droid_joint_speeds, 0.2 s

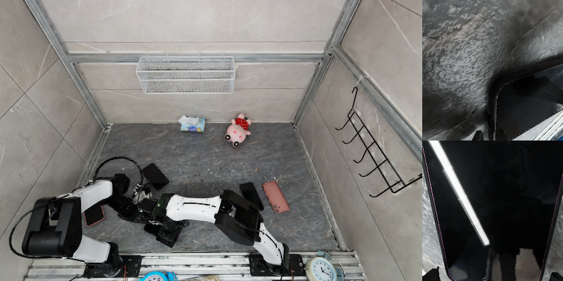R joints 73 123 93 -60 -3 6, 114 86 27, -5 1 -100, 92 -40 -5, 80. L joints -1 86 39 -57 28 24, 161 225 24, -22 -47 -85, -30 -80 52, 12. Camera -117 -57 888, 64 -1 -77, -1 -100 0

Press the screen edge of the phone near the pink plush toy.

[0.00, 0.00, 0.00, 0.00, 0.00, 0.00, 0.13, -0.04, 0.02, -0.06, 0.11, 0.01, -0.05, 0.87]
